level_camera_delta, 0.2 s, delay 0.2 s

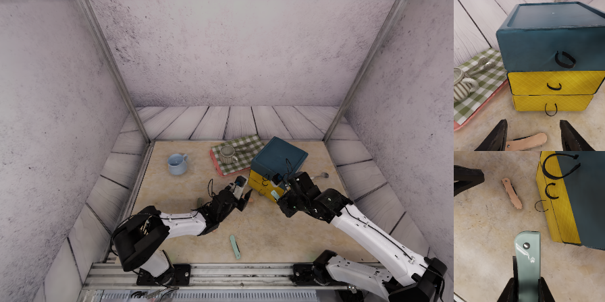R 216 706 354, -27 85 46, 81 -6 59, 23. L 77 727 427, 61 26 75, 77 2 -63, 48. Camera 903, 0 75 66, 100 0 0

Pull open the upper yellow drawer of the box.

R527500479511497504477 L560550508509501490501
